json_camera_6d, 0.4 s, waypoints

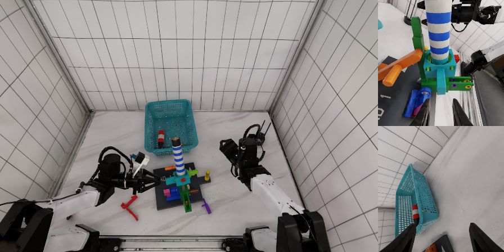R 171 96 871, -24 -29 93, 64 67 37, 69. L -126 217 772, 97 9 22, 18 29 -94, 26. Camera 886, 0 -65 -76
{"right": {"position": [0.171, 0.096, 0.871], "rotation": [0.732, -0.681, -0.024, 0.639, 0.673, 0.372], "gripper": 0.069}, "left": {"position": [-0.126, 0.217, 0.772], "rotation": [0.145, -0.954, -0.262, 0.183, 0.286, -0.941], "gripper": 0.026}}

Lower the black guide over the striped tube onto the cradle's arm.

{"right": {"position": [0.274, 0.064, 0.958], "rotation": [0.486, -0.780, -0.394, 0.848, 0.530, -0.003], "gripper": 0.078}, "left": {"position": [-0.126, 0.217, 0.772], "rotation": [0.145, -0.954, -0.262, 0.183, 0.286, -0.941], "gripper": 0.026}}
